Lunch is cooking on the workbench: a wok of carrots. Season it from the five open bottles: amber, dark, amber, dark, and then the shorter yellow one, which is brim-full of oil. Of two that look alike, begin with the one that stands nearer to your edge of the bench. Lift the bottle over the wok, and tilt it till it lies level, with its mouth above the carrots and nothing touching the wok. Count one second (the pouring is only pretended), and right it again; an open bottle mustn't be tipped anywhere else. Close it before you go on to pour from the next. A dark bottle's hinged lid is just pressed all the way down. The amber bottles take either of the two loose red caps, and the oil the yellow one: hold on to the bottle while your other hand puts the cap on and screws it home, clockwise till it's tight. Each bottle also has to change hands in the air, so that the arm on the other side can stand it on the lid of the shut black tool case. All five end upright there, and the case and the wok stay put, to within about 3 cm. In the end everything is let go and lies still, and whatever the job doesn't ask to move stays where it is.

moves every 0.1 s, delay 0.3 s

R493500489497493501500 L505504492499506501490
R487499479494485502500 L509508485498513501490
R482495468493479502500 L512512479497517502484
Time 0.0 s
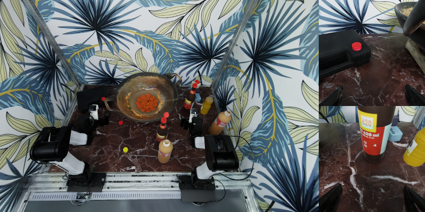C554 R561708379503546589600500496092 L413703384517532593599493485093

R478492462493475503500 L512511478498519503489
R475495457493472502500 L515509479499520504484
R474498454491470502500 L517507480500520505489
R473500452491469502500 L518507482500520505486
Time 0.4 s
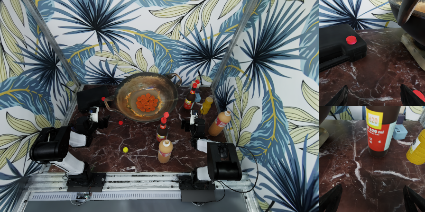C554 R559705373494549587600502506092 L414707379524535590597492477076

R472499451492468502500 L518508482499520504492
R472499450493467502500 L518509483499520504491
R472497451493467503500 L518511483498520503495
R472493453494467503500 L518512484498520503495
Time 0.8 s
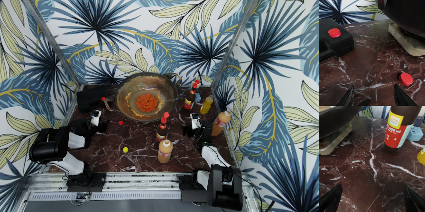C554 R555700362473551582596503529092 L419711374538539584592494461057

R471488454496468503500 L517513486498520502500
R471486453497468503500 L517512490497520502500
R470486451498468503500 L517510493498520502500
R470485451498468502500 L517508496498520502500
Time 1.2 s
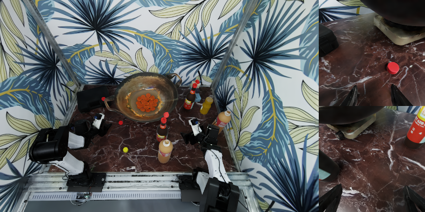C554 R551699349453556569585506553092 L423714369551542575584495446049

R470484450498469502500 L518508496498520502500
R471482449497469503500 L519506499499520502500
R472481449498470503500 L519503501500520502500
R477484460498477504500 L517501500500516501500
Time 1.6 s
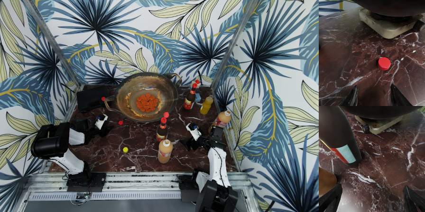C554 R546695338438558553567505574092 L427717368561546565574496433049

R478484463499480504500 L512501496500511500500
R480484467499482504500 L509501493499507499500
R482482470500483504500 L507501494499505499500
R485484475499486504500 L506500495499504498500
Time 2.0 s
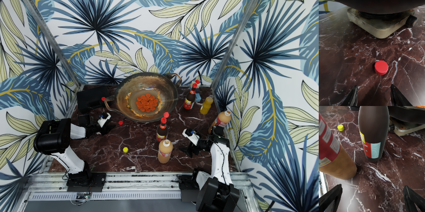C554 R541692327428561535546504589092 L430718371568548556564499423049

R486486477499488504500 L506499496499504498500
R487487479499489504500 L504499497499503498500
R487487481499490504500 L503499499
R488487483498491503500 L502499500
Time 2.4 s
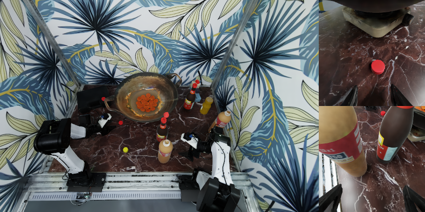C554 R538689321425561526533501594092 L431719370569548554562499422049

R489488483498491503500
R490488484498492503500
R491489483498492503500
R492491485497494502500
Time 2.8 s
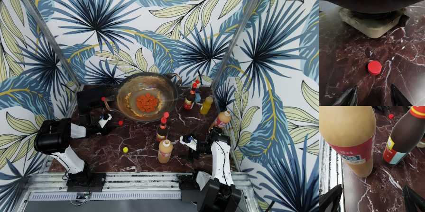C554 R536688317423560520524499597092 L432719369571548552560497420049

R494492488496496502500
R495493490496498502500
R495493491496498503500
R495493491496499503500
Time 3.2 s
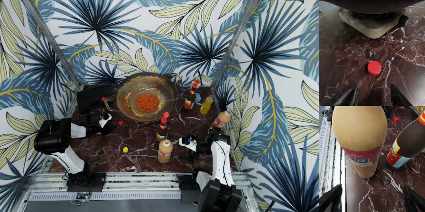C554 R535687315422560517518497598092 L432719369571548552560497420049

R495494491495499503500
R496494493496499502500
R497496495497499502500
R498497497
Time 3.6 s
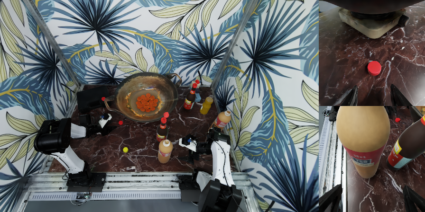C554 R534686314421560515517497598092 L432719369571548552560497420049

R498499498
hold
hold
hold
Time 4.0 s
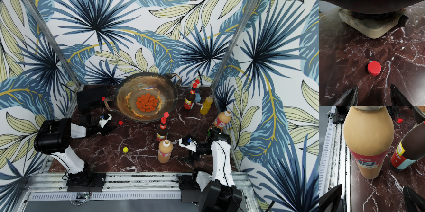C554 R534685313421559513516500599092 L432719369571548552560497420049

hold
R490499504504500508500 L506503507502500501500
R480498508508499515500 L513506514503499501500
R473501511510499520500 L518509517503499501500
R471501515513500523500 L518509518502498501500
R472501516512501522500 L512505518502497501500
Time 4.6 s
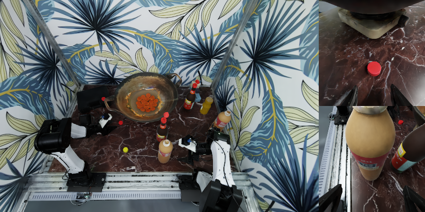C554 R532685312419557512515500599092 L434719369572547551559497420049

R474499516510502522500 L509503517502496501500
R478497516508502520500 L507502514502496501500
R482494516506502518500 L507502512501497501500
R485491515504502516500 L503501509501497501500
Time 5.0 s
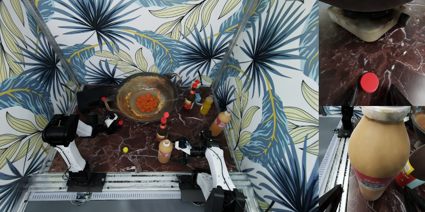C554 R523688312409539513512496599092 L441723372573548549558497418049

R486491513503502515500 L499501507500497501500
R488494510500502513500 L497501504500497501500
R488496507497502512500 L497501503
R493492508499502509500 L497501503501498501460
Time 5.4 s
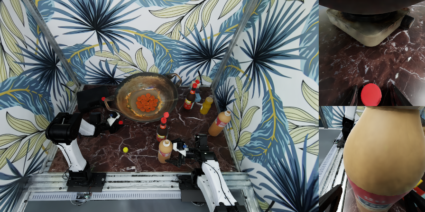C554 R517690313404524514513496599092 L443724375572547550558497419049

R496489509502502506500 L497501503501498501460
R499487511505503503500 L498501502500498501471
R500491508506502502500 L498501501500499501473
R500494506506502501500 L499501501500499501473
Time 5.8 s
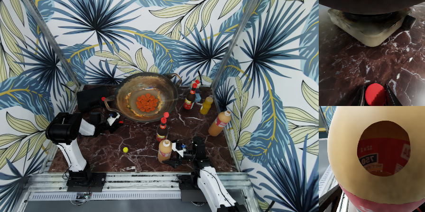C554 R513692312402515512513505599092 L443724375572547551559498419029

R500495505506502501500 L499500500500500500473
R500497504505502500500
R500498503504501500500
R501498503504501500460
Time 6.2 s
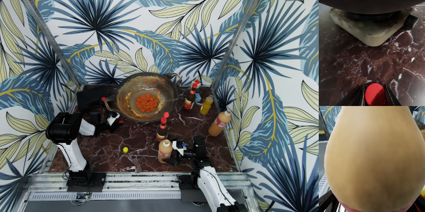C554 R513690314402513513514505599092 L443724376571547552560498420028

R501500503502501499460
R501501502501501499460
R501501502500501499460
R501501502500501499460
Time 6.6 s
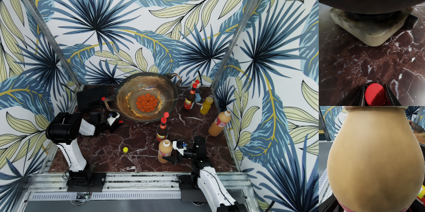C554 R513689314402512514514502599070 L443724376571548552560498420028

R501501502500501499460
R500501501 L497498489
L494495480
R499486503499502499490 L491495468499501499490
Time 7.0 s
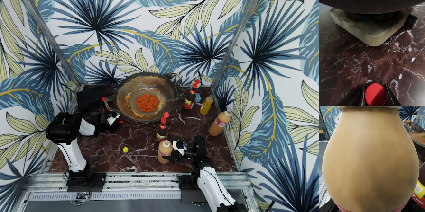C554 R513689314402512514514501599066 L443724376571548552560498420028

R499471505498504499490 L488494462
R498465505498504499490 L489494467
R494458505499503500490 L490494468500503499490
R491458507497503501490 L491494468501503499490
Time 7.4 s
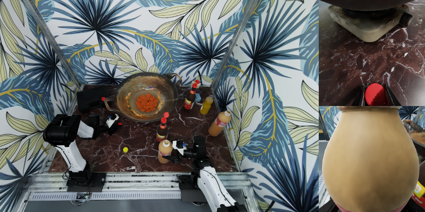C554 R513688315402514515516502599066 L441724370571548552560497420028

R489455508498504501490 L490495465501503498490
R492462508499504502490 L494496472501503498490
R491460509499505502490 L495496477502503499490
R488459510498506502490 L495495481503503499490
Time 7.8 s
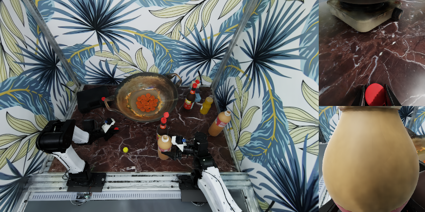C554 R511677317403516519519500598066 L437723361570549552561496421028

R484451511499506503490 L493496479504502499490
R488456510501505503490 L495496482503502499490
R489457512501506504490 L498497484503503499490
R488456514500507504490 L499497487503503499490
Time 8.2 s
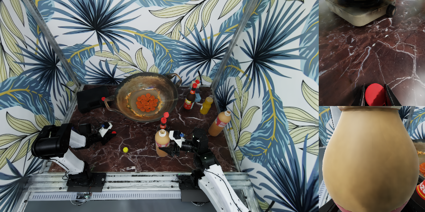C554 R508667319404517522523501597066 L434723355570549552561496421028

R483448514501506504490 L498499487502503499490
R487452512503505505490 L500499488502502499490
R488453515503506506490 L501498490
R487455518502506506490 L502498492
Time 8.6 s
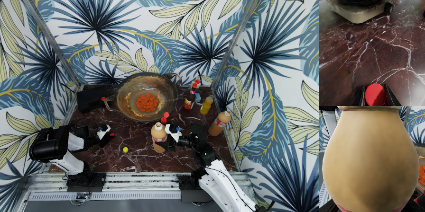C554 R504658322405519526527502596066 L432724351570549552561497421028

R483448520503505506490 L502498493
R486452517504504506490 L502498494
R488454520504504507490 L501498494
R489456523504505507490 L501498495
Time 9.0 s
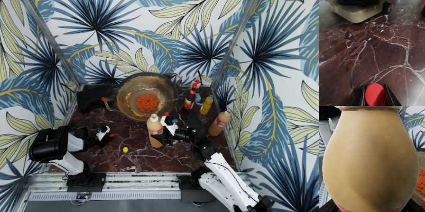C554 R499649327407520531532502595066 L432724350570548552561498420028

R485450529504505508490 L501498498
R488456522505503508490 L501498499
R490459524505503508490 L501498500500501499521
R492460528505503508490 L500499500500501500521
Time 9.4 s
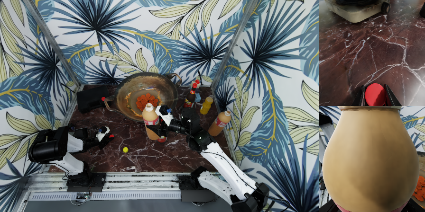C554 R494642336409522535536503593066 L432724349571548552560498420028

R491457537505504508490 L500499501500500500518
R494460529506503508490 L499499502
R497464530506503508490 L499499502
R499465532507503509490 L499499502
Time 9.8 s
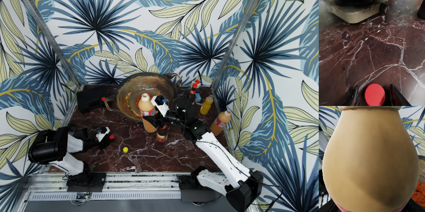C554 R490638345410522538539503592066 L432723348572548551559497420047

R499463540507503509490 L499499502
R498465531507501509490 L499499502
R497465530508500509490 L502497502496499503500
R498463530509500509490 L505495502492498507500
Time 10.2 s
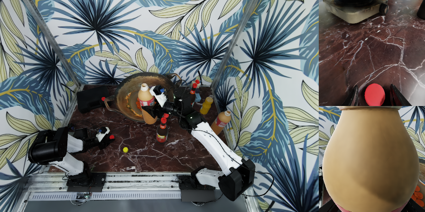C554 R490636357413524543545504589066 L432723348571548551559497420047

R498463537510500509490 L507495502489497510500
R498465530509499509490 L506501499487496509500
R498468530509499509490 L503506494484495510500
R498469531509499509490 L502505491483495512500
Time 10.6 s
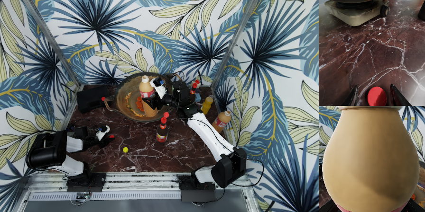C554 R490636370415524547549505587066 L433720350570549551559500419047

R499468538510500509490 L503499492484496514500
R499468530510499508490 L501499494487496512500
R499471530509499508490 L496503489486496513500
R498471531510499508490 L492507484485497515500
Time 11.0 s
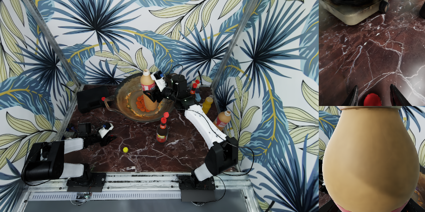C554 R490637382416524549552505585066 L436717350565560547560498420047

R498472538510500508490 L492504483486499516500
R498474531509500507490 L492502487489499514500
R499476531509500507490 L489505487489500514500
R499475533509500507490 L486506488489500516500
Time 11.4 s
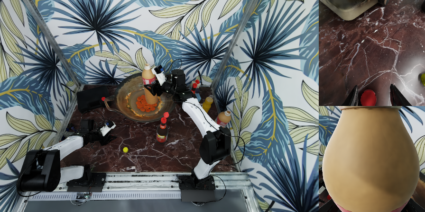C554 R491638394418524552555505584066 L436715348558570541561496420047

R500475537509501507490 L485505490490501517500
R500476531508500507490 L488504492492502515500
R500478526508500506490 L488506494493502513500
R499476522508500506490 L489507497493502512500
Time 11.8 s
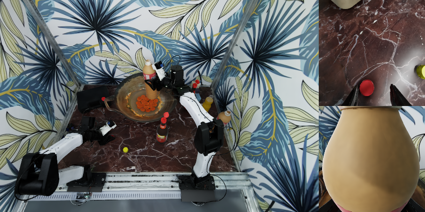C554 R491640405420523555557505582066 L434714345550580534561496421047

R498475520508500506490 L490506500494502511500
R499477517507500506490 L491505501495502510500
R500479515506500506490 L493504501496502508500
R500479513506500505490 L494505500496502507500
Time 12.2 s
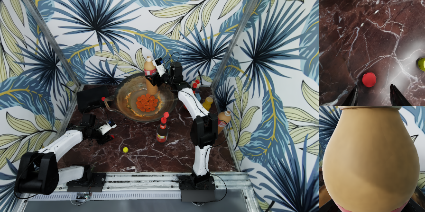C554 R492642415421522557559504581066 L431714345542586529561497421047

R500478511506500505490 L494505500496502507500
R500478510506500505490 L495505500497502507500
R500479509506500505490 L495504501497502507500
R501479510506500505490 L495504501497502506500
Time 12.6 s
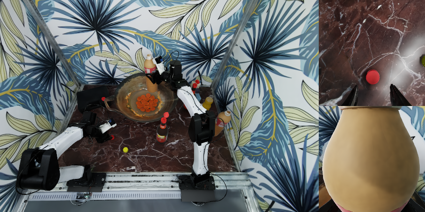C554 R492642420421521558560503580066 L430713346539588526560497420047

R501480508505500505490 L496504501497502506500
R501479506505500505490 L496504500498501505500
R500478503506500505490 L497505499498501504500
R500476502506499505490 L497504499498501504500
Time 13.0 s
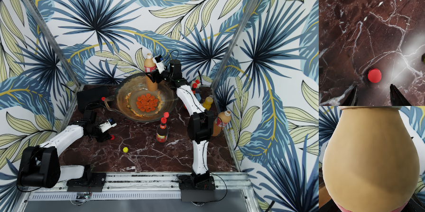C554 R492643422421521558560503580066 L429713346537590524559498420047

R500476501506499505490 L498504499498501504500
R499476501506499506490 L498504499498501504500
R499479501506499505490 L498504499499501503500
R499482500505499504490 L498503499
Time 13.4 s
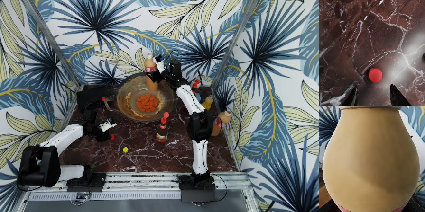C554 R492643423422521558560503580066 L429713346536590524559498419047

R499485500505499503490
R499490499504499502490
R499495499
hold
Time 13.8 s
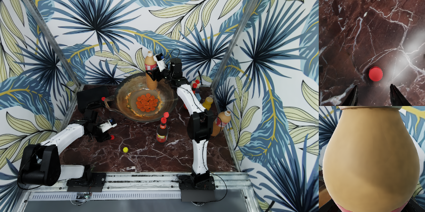C554 R492639424421517559560503580066 L428714346533592523559499419047

hold
R500503499
R500503499
R500503499
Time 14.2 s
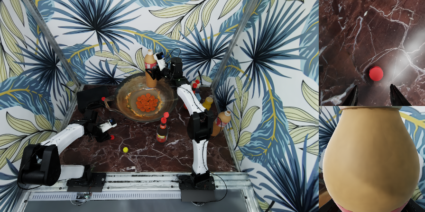C554 R492637424420514559560501580066 L428714346533592523559499419047

R500503499
R500503499
R500502499
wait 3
R502499503507500496490 L504508503501497500500
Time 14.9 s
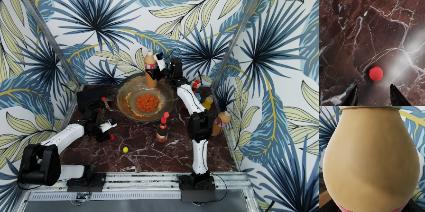C554 R492638424420514559560502580066 L428714346533592523559499419047

R504498507515500492490 L506515507503493500500
R506500510520500488490 L508522506502491500500
R508502513524500486490 L506522506502489500500
R509507515525501484490 L503518507502491500500
R509511516525501482490 L501514507502492500500
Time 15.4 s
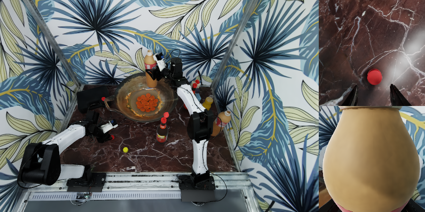C554 R492637424421514559559495581066 L430717346533592523559499419047

R508518518524501481490 L499510506502494500500
R508521519524501481490 L499508505501496500500
R508523519524501481490 L499505504501497500500
R508523518524501481490 L499503504
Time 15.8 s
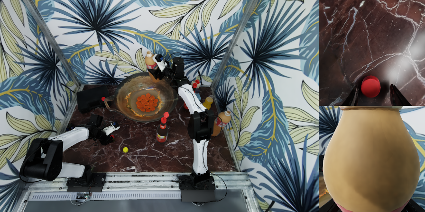C554 R494635426422510561556468576066 L431724345531592524564498423047

R508523517524502481490 L499502502
R507523516525502482490 L498502501
R507524515525502482490 L498502500
R507525515525501481490 L498503500
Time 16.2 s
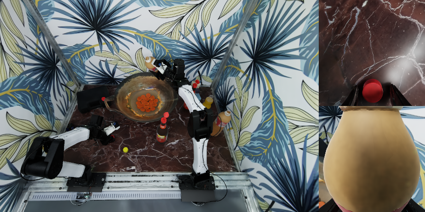C554 R497640429423509563548442566066 L431725346532592525565499424047

R508525515525502481490 L498503500500498501460
R507526515525502481490 L498502499500498501460
R506527513526502481490 L499502497499499501472
R505528512526502481490 L499502497499500501473
